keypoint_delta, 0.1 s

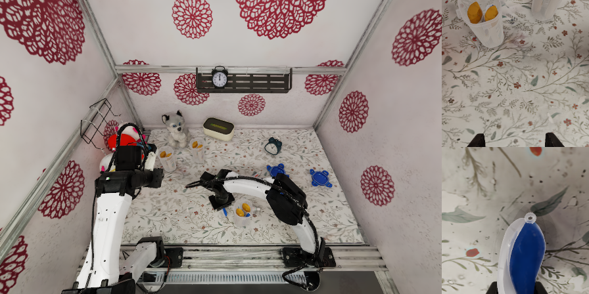R 4 849 339, -2 100 -3, 90 3 44, 23. L -250 617 370, 8 82 57, 99 0 -14, 45. Camera 879, 0 77 64, 100 0 0

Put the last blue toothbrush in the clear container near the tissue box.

R498470519461490500448502503 L501499501500501497510502500
